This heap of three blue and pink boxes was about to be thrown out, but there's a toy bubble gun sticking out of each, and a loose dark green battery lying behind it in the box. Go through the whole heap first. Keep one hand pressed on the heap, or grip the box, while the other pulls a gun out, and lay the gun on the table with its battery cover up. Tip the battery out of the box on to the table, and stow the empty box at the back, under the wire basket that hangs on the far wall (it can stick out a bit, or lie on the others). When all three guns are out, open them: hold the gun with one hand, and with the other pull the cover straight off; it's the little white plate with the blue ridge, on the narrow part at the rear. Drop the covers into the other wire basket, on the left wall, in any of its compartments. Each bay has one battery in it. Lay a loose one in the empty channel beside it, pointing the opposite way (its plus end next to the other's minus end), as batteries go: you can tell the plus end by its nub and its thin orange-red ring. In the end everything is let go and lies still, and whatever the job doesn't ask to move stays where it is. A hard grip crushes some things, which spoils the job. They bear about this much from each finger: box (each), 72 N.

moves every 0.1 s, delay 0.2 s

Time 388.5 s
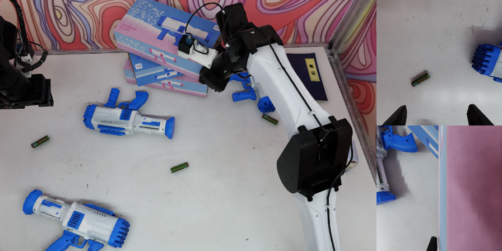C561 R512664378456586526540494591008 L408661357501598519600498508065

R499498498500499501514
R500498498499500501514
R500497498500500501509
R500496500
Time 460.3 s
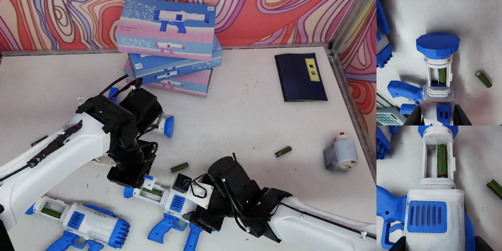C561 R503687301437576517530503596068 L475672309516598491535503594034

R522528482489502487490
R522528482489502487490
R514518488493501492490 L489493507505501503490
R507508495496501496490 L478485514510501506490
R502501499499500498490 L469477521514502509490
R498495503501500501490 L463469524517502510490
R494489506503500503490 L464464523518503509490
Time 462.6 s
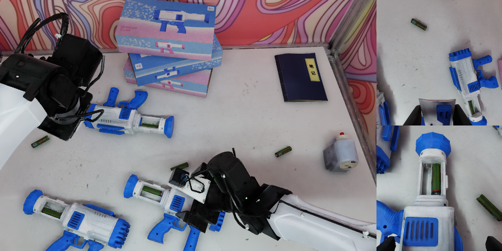C561 R500683305433571521529500596092 L434643336471590534542480588034

R521473490495500494500 L457466526509501522490
R533474496494497490500 L453462530511500524490
R542488502492493486500 L453462529511500523490
R549510502488490481500 L458462528511500522490
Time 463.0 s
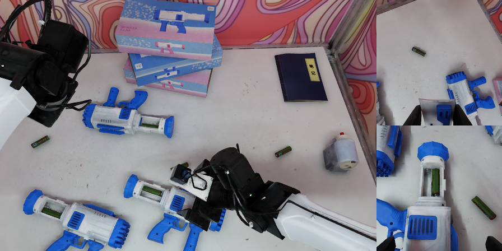C561 R502675305433571521529499596092 L424636342458582539545482587034

R538521491487490483500 L471470522509501517490
R536524489488487484500 L471469522509501516490
R537521492489486485500 L469468523509500517490
R542518501490485484500 L464463527510500518490
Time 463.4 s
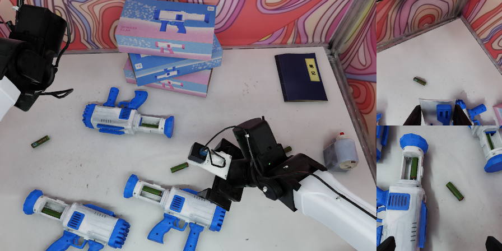C561 R513670312440578518526497597092 L413629348446572543548484586034

R533515498491488487500 L472468522509499515490
R532515494490486487500 L472467522508500515490
R535516493490485486500 L471464523507501515490
R542516499490485485500 L465461526507500516490
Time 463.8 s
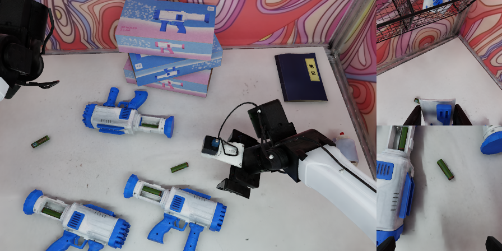C561 R523672318448585511516497599092 L404624353438564546550487585034

R534516494490489488500 L472466520506499513490
R535516492490488486460 L473466520505500513490
R538516493490487484460 L472465521504501514490
R544516499490485483466 L466461524504501515490
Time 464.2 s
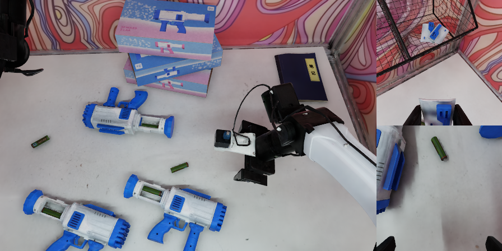C561 R533673323455589506506496600084 L395618359433557548552491585034

R538516494490489485487 L472466518504500513490
R538516491490488485493 L472467517504500512490
R539515491490487484500 L472468518503501512490
R545515498490486483500 L466465521504501512490
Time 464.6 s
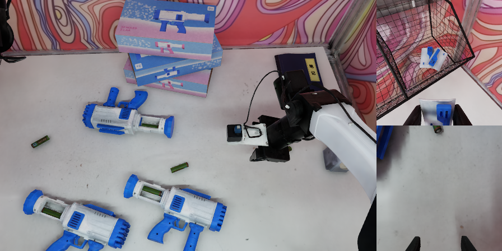C561 R543674329464593503496495600041 L387612365428551548554497584034

R537515494490490486500 L472471516504500510490
R537516491489489485500 L475477514504500507490
R538515491489488485500 L478481513505501505490
R544514497490487483500 L474481516506501504490
